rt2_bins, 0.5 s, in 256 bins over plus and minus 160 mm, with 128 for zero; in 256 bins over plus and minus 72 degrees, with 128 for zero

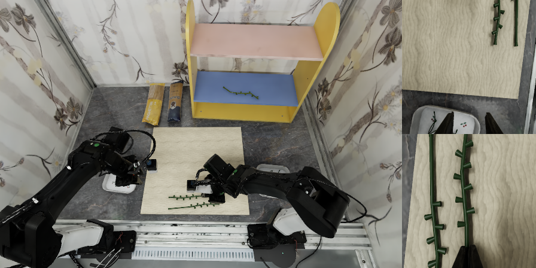R 150 -54 25, 0 51 -86, 100 -1 0, 4. L 197 182 116, 1 -34 -94, -100 -2 0, 33. Camera -123 -50 894, 54 0 -84, -4 -100 -3

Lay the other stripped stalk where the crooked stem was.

0 127 127 132 127 129 128 190 128 128 128 128 128 128 165
